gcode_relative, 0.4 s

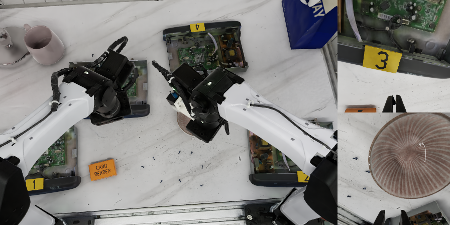R 230 -111 107, -4 -5 -100, 77 -64 0, 18. L 294 131 84, 9 -1 -100, 20 -98 3, 4. Camera 39 -1 833, 32 -2 -95, -7 -100 0

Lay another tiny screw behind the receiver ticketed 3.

T1 G91 G1 X-88.5 Y10.7 Z-10.6 A0.3 B-0.1 C19.9 S18.0
T2 G91 G1 X91.0 Y28.2 Z-0.9 A-0.2 B-2.4 C-2.9 S0.0
